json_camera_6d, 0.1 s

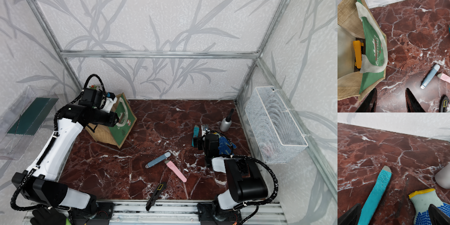R 210 142 975, 1 -38 93, 99 -12 -6, 95. L -268 32 797, 22 13 97, 95 20 -25, 39. Camera 929, 0 -63 -78
{"right": {"position": [0.210, 0.142, 0.975], "rotation": [-0.136, -0.918, -0.373, 0.991, -0.122, -0.060], "gripper": 0.095}, "left": {"position": [-0.268, 0.032, 0.797], "rotation": [0.224, -0.971, 0.083, 0.949, 0.198, -0.246], "gripper": 0.039}}

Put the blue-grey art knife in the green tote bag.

{"right": {"position": [0.210, 0.142, 0.975], "rotation": [-0.136, -0.918, -0.373, 0.991, -0.122, -0.060], "gripper": 0.095}, "left": {"position": [-0.245, 0.052, 0.797], "rotation": [0.309, -0.951, 0.007, 0.919, 0.297, -0.261], "gripper": 0.040}}
